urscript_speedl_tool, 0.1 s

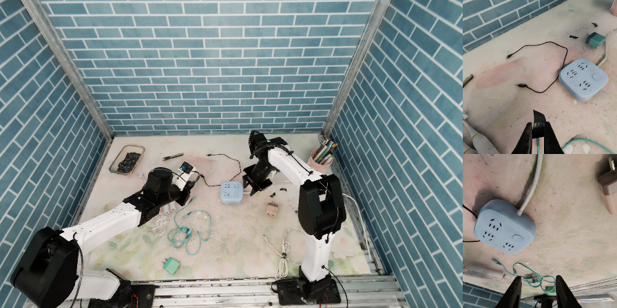R 69 767 467, -32 94 -7, 59 14 -80, 35. L -155 739 473, 45 57 68, 79 9 -60, 13. Camera 881, 0 76 65, 100 0 0

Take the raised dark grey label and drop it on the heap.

speedl(in_tool([0.152, 0.036, 0.022, -0.19, 0.46, 0.00]), a=5) # right
rq_move(156) # right
speedl(in_tool([0.019, -0.276, 0.002, 0.46, -0.20, -0.55]), a=5) # left
rq_move(255) # left
